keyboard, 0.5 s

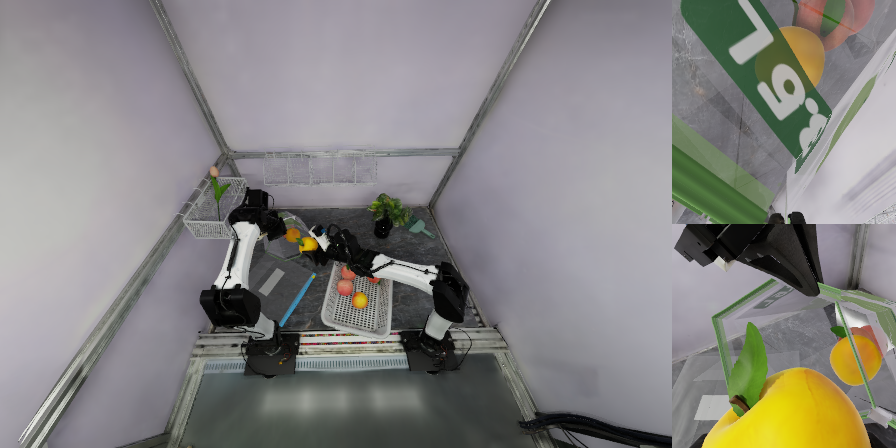R -100 628 406, -87 29 40, 44 10 89, 71. L -215 616 488, 24 84 49, -36 -39 85, 1. Camera 884, 0 77 64, 100 0 0

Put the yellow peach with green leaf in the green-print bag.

R> a48 f12 w12 k1 e2 x19 L> x1
